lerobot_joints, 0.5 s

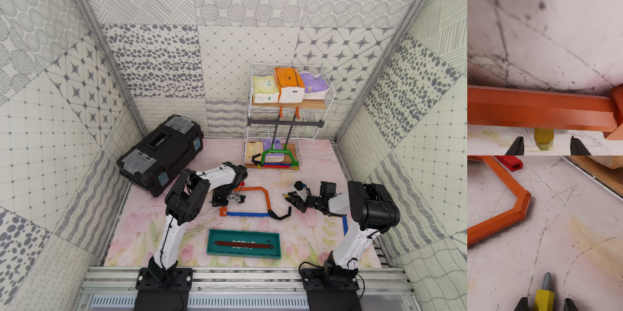R joints -8 108 33 23 -52 -47, 342 -217 15, 48 73 -49, 84 -55 0, 30. L joints -37 126 89 -68 -21 52, 312 141 22, 1 41 -91, -100 2 0, 39. Camera -119 62 894, 63 -1 -78, 0 -100 1
{"right_j1.pos": -7.8, "right_j2.pos": 108.4, "right_j3.pos": 32.6, "right_j4.pos": 23.1, "right_j5.pos": -51.7, "right_j6.pos": -46.7, "right_grip.pos": 32, "left_j1.pos": -37.3, "left_j2.pos": 125.6, "left_j3.pos": 89.4, "left_j4.pos": -67.7, "left_j5.pos": -20.6, "left_j6.pos": 51.7, "left_grip.pos": 42}

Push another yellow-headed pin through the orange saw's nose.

{"right_j1.pos": -7.4, "right_j2.pos": 108.5, "right_j3.pos": 31.9, "right_j4.pos": 23.7, "right_j5.pos": -51.0, "right_j6.pos": -46.3, "right_grip.pos": 32, "left_j1.pos": -37.1, "left_j2.pos": 126.7, "left_j3.pos": 89.4, "left_j4.pos": -66.9, "left_j5.pos": -20.7, "left_j6.pos": 51.7, "left_grip.pos": 41}
